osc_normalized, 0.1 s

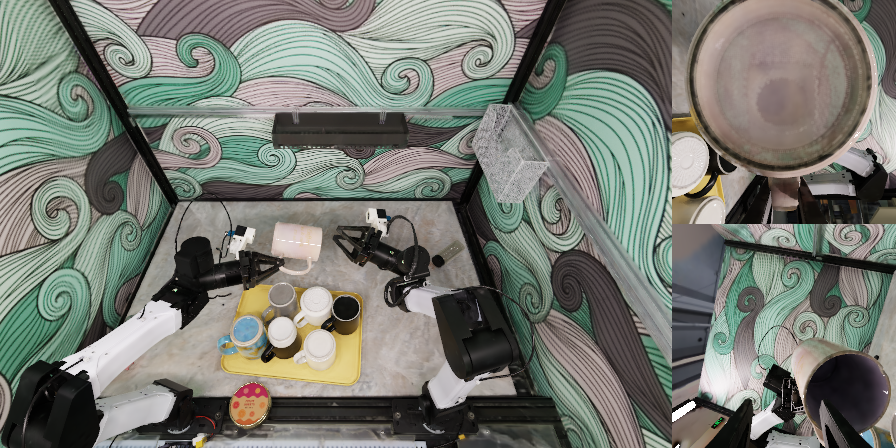R 338 -76 303, 33 90 27, 24 19 -95, 49. L 278 70 265, 32 -93 -16, -18 -22 96, 18. Camera -133 -67 898, 65 0 -76, 0 -100 0

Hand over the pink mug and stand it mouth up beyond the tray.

[0.000, 0.000, 0.000, 0.000, 0.000, 0.000, -0.02, 0.003, -0.001, 0.004, 0.000, 0.000, 0.000, 1.00]
